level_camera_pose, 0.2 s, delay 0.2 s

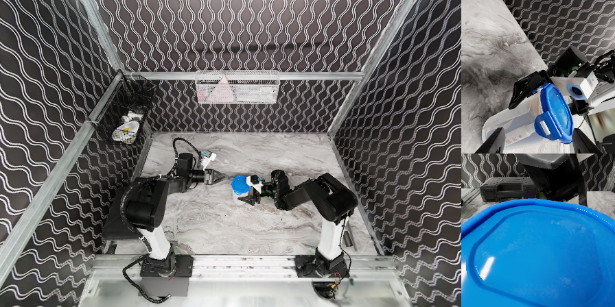R 51 801 422, -97 20 10, 11 0 99, 74. L -28 738 459, 99 14 6, 16 -81 -56, 63. Camera 886, 0 78 63, 100 0 0
R513700356403520510511500599074 L493684365599514506516419444063

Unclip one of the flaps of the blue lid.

R513701356403521512512500599032 L493685364599514505515419444062
